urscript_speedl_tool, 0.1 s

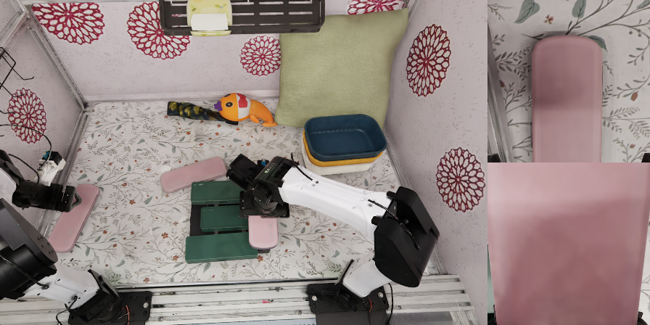R 50 729 350, -1 98 21, 100 1 1, 76. L -514 734 390, 6 93 37, 99 -1 -14, 92. Camera 838, 0 82 57, 100 0 0

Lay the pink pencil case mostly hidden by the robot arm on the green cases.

speedl(in_tool([0.002, -0.003, -0.001, 0.00, 0.00, 0.00]), a=5) # right
rq_move(161) # right
speedl(in_tool([0.007, -0.001, 0.002, -0.01, 0.03, -0.01]), a=5) # left
rq_move(0) # left
